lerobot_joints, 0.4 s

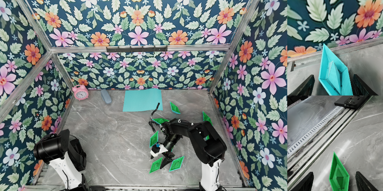R joints 30 113 64 -68 -53 -108, 150 -65 76, -64 57 -52, 74 63 -22, 68. L joints 19 111 8 73 -48 -24, 217 515 32, 29 89 -34, 95 -31 0, 66. Camera -85 -24 910, 65 4 -76, 2 -100 -3
{"right_j1.pos": 29.9, "right_j2.pos": 112.7, "right_j3.pos": 63.5, "right_j4.pos": -67.8, "right_j5.pos": -53.3, "right_j6.pos": -107.9, "right_grip.pos": 73, "left_j1.pos": 19.4, "left_j2.pos": 111.5, "left_j3.pos": 7.6, "left_j4.pos": 72.6, "left_j5.pos": -47.6, "left_j6.pos": -24.4, "left_grip.pos": 71}

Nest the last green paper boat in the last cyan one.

{"right_j1.pos": 30.0, "right_j2.pos": 114.1, "right_j3.pos": 61.6, "right_j4.pos": -63.2, "right_j5.pos": -53.2, "right_j6.pos": -106.7, "right_grip.pos": 22, "left_j1.pos": 19.4, "left_j2.pos": 111.5, "left_j3.pos": 7.6, "left_j4.pos": 72.6, "left_j5.pos": -47.7, "left_j6.pos": -24.4, "left_grip.pos": 71}
